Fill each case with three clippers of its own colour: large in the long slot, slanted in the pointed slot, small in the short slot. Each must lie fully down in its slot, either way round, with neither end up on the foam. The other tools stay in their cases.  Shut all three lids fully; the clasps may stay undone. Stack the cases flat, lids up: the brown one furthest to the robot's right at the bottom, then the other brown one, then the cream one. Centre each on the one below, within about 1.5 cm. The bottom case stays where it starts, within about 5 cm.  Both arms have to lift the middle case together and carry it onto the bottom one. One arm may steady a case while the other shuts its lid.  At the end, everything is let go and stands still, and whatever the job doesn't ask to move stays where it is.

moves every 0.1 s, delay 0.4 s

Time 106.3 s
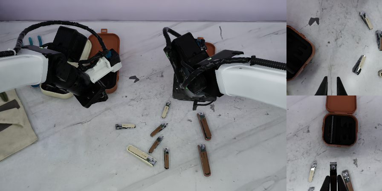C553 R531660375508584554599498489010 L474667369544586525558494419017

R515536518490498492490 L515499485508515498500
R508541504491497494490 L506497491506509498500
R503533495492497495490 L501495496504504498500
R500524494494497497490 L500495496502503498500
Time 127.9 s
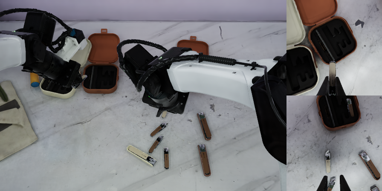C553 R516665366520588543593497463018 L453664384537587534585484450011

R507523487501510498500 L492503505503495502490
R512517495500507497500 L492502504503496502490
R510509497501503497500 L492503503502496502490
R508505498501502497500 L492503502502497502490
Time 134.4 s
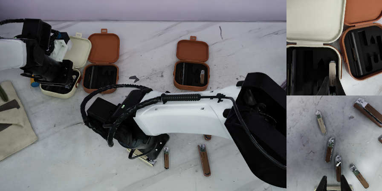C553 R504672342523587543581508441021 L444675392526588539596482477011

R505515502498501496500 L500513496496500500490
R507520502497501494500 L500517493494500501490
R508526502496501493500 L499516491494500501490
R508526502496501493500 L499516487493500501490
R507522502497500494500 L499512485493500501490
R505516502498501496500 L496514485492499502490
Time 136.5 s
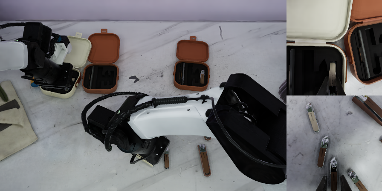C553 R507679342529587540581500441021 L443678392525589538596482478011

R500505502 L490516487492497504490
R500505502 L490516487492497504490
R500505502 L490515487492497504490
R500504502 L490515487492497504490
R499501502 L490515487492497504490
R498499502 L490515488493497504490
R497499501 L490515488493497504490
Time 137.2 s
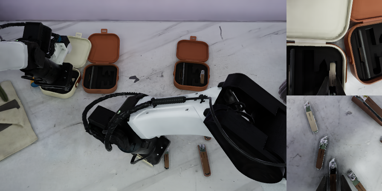C553 R507680342530587539581499441021 L443678392525589538596482478011

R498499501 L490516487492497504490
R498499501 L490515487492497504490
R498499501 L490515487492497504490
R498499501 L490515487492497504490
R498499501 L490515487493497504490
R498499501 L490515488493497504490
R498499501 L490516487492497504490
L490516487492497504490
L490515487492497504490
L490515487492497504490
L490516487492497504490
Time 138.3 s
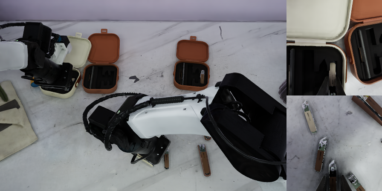C553 R507680342531587539581498441021 L443678392525589538596482478011

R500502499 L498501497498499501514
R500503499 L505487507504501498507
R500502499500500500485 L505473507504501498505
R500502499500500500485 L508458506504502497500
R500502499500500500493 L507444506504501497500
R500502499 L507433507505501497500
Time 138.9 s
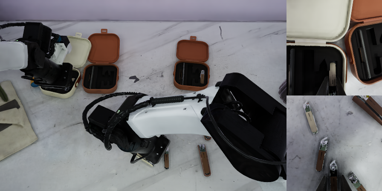C553 R507680342531587539581498441021 L442678392524589538596483479016

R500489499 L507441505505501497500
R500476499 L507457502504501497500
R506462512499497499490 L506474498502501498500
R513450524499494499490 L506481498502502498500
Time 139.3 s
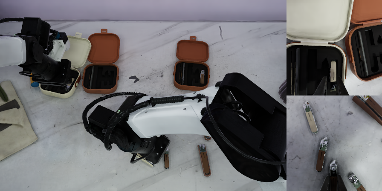C553 R507680342531587539581498441010 L442674392524590537596483479018

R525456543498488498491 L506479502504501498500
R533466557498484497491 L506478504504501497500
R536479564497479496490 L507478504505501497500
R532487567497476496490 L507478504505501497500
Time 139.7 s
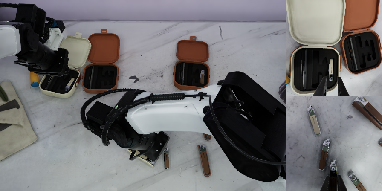C553 R507676344532587539581496442010 L442666393524590538596483479018

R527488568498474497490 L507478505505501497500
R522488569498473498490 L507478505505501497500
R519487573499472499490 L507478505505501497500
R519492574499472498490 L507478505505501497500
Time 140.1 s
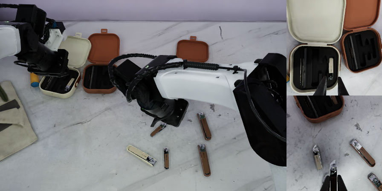C553 R521669362532587538586490449010 L442666392524590537596483479018

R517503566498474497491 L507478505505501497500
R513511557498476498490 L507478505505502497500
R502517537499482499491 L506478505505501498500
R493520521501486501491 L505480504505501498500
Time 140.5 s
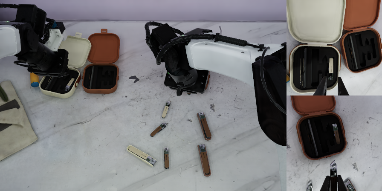C553 R534666383528587540593485467010 L442666392524590537596483479018

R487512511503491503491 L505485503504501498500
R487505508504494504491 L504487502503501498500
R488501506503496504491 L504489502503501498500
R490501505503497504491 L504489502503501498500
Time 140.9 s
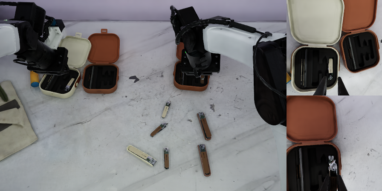C553 R543671398526588539596479484010 L442664393524589538596483479018

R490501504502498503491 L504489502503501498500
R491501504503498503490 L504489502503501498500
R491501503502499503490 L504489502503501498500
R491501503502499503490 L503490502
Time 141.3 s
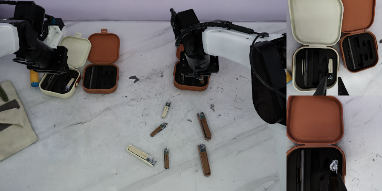C553 R542673400523588541597479489010 L442664393524589539596483479018

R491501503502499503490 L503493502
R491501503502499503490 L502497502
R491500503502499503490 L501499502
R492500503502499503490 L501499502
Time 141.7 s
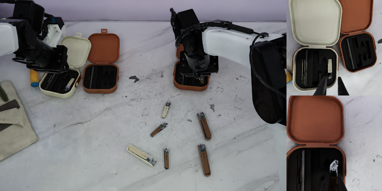C553 R541673400523588541597479489010 L442662393525588540596483478018

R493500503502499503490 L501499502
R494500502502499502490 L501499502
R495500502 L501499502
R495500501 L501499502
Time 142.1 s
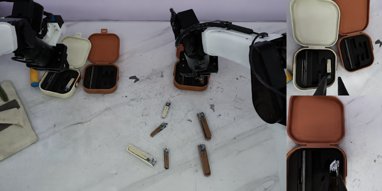C553 R541673400523588541597480490010 L442661393526588540596482478018

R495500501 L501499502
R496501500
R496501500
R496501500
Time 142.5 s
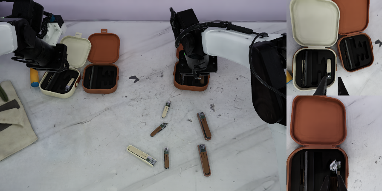C553 R540673401522588542598481490010 L442661393526588540596482478018

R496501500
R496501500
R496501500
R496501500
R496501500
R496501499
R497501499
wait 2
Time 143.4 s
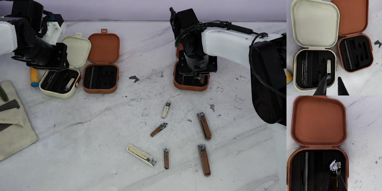C553 R540673401521588543598481490010 L442661394526587541596482478018

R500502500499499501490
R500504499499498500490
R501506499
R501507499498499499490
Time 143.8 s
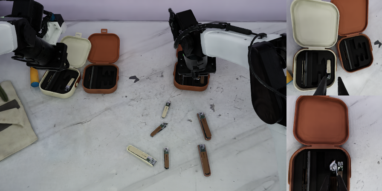C553 R539673401521588543598482490010 L443661394526587541596482477018

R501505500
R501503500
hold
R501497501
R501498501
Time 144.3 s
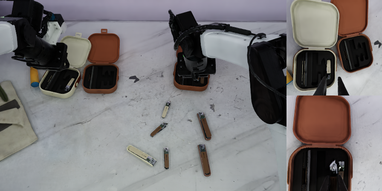C553 R539675400520588542598482492010 L443660394526587541596482477018

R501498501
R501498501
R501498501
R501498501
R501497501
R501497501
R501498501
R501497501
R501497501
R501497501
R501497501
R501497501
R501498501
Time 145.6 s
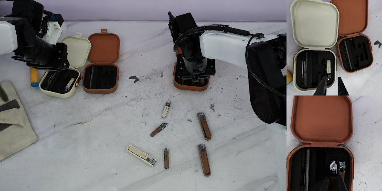C553 R539676400520589541598481492010 L443660394526587541596482477018

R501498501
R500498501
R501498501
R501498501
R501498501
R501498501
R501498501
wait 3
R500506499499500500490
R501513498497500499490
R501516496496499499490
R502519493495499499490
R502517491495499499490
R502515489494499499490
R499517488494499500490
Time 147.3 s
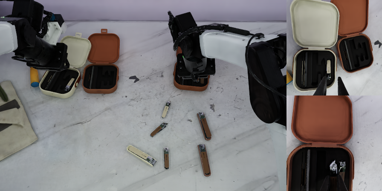C553 R539676400520589541598481493010 L443661394526587541596482477018

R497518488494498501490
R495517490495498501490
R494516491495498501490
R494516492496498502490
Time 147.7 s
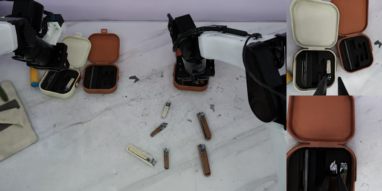C553 R539678400520590540598481493010 L443661394526587541596482477018

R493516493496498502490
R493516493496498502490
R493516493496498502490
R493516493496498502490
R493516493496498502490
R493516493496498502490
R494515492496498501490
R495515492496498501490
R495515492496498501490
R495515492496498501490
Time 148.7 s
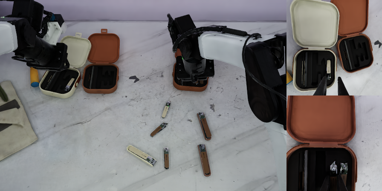C553 R538678400519590539598482494010 L443661394526587541596482477018

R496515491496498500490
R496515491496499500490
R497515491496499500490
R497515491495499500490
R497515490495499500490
